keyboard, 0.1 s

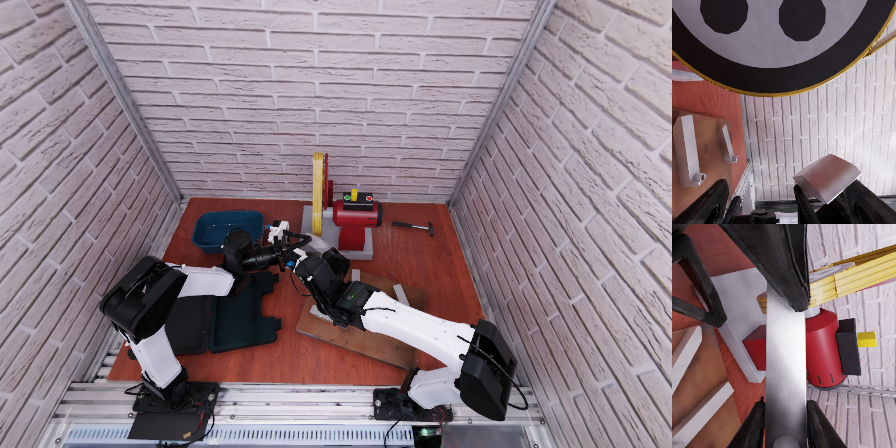R 10 648 434, 2 42 91, 33 -86 39, 27. L -58 680 481, 97 -2 25, 0 -100 -5, 82. Camera 887, 3 76 65, 100 -3 0

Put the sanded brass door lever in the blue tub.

R> a2 w1 k3 j2 x27 L> a2 f1 s1 q3 x1
